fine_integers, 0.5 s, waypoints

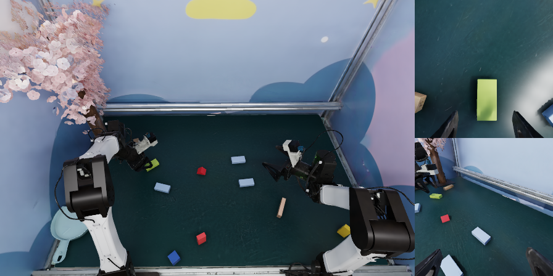R 388 -201 150, 66 73 -18, 74 -67 -1, 95. L 439 302 54, 29 -40 -87, -79 -61 1, 64. Camera -112 56 876, 63 -1 -77, -1 -100 0
38769,-20095,14962,-19034,-8372,-15724,9522,43925,30210,5404,25380,-12500,6596,6385

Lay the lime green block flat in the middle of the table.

38745,-20104,14877,-19065,-8344,-15672,9557,44313,29592,2266,25455,-12392,6471,6264
